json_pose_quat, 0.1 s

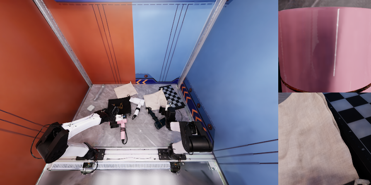R 371 -324 61, 89 -11 -44, -13 -99 -2, 94. L 255 137 37, 27 -22 -94, -96 -14 -24, 94. Camera -54 -64 793, 65 0 -76, 0 -100 -1
{"right": {"position": [0.371, -0.324, 0.061], "rotation": [0.027, 0.846, -0.060, 0.528], "gripper": 0.094}, "left": {"position": [0.255, 0.137, 0.037], "rotation": [0.008, -0.736, 0.654, -0.177], "gripper": 0.094}}

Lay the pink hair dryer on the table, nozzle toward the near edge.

{"left": {"position": [0.254, 0.141, 0.031], "rotation": [0.014, -0.743, 0.646, -0.175]}}
